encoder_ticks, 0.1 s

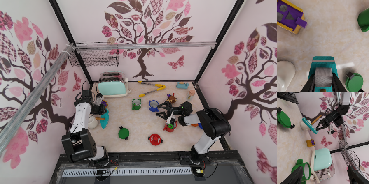R joints 14 100 29 81 -76 -63, 267 -75 190, 0 100 5, 27 -5 96, 76. L joints 15 81 66 -60 19 18, 293 329 153, 34 -24 -91, -12 -97 21, 26. Camera -139 68 879, 65 0 -76, -2 -100 -1
2203,3181,2383,2970,1178,1328,76,2216,2965,2799,1368,2261,2247,26

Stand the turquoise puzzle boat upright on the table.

2203,3180,2383,2970,1178,1328,77,2192,2908,2718,1259,2103,2391,0
